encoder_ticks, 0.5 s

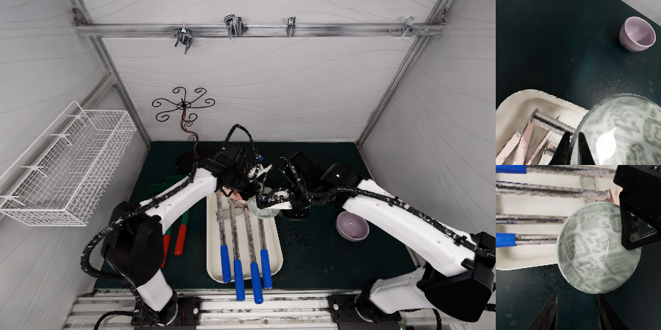R joints 45 87 86 -66 -4 -49, 240 -51 231, 24 32 -92, 96 5 27, 38. L joints -31 101 81 -37 30 20, 334 10 184, 15 -67 -73, -88 -42 21, 9. Camera -58 61 794, 64 -1 -77, -2 -100 0
2562,3038,3029,1301,2006,1485,38,1700,3192,2965,1625,2391,2276,9

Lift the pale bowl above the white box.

2456,2870,2774,1416,2135,1936,38,1853,3036,2945,1519,2369,2228,0
